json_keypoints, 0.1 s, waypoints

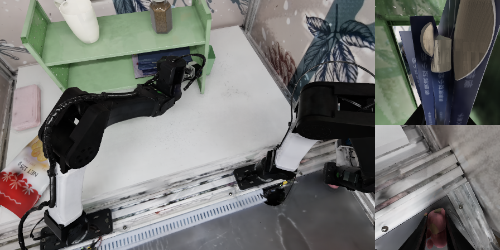R -69 -521 25, 29 -33 -90, -49 -86 16, 28. L 439 -84 172, 97 -11 -24, -23 5 -97, 28. Camera -126 7 714, 47 -15 -87, -29 -96 0
{"right": {"points": [-103.5, -481.7, 132.8, -57.0, -500.8, 21.2, -80.8, -542.0, 28.7]}, "left": {"points": [322.8, -70.5, 200.8, 433.0, -82.5, 148.7, 444.3, -85.0, 195.8]}}

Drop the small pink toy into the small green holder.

{"right": {"points": [-105.7, -484.6, 130.3, -63.4, -506.1, 18.2, -83.4, -540.8, 24.7]}, "left": {"points": [328.8, -69.2, 203.9, 442.5, -79.9, 165.9, 447.2, -80.7, 185.3]}}
